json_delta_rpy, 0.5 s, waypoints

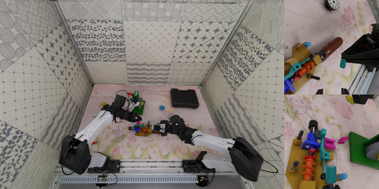R 223 -22 132, 37 80 -47, 87 -12 48, 4. L 248 85 192, 7 -78 -62, -52 -56 65, 22. Camera -116 76 888, 64 -1 -77, 0 -100 2

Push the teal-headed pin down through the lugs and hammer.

{"right": {"position": {"x": 31.0, "y": 11.9, "z": 37.5}, "rotation": {"roll": 7.1, "pitch": -5.5, "yaw": -3.8}, "grip": 0.00}, "left": {"position": {"x": -3.5, "y": -9.1, "z": 17.5}, "rotation": {"roll": -8.7, "pitch": 7.5, "yaw": 5.0}}}
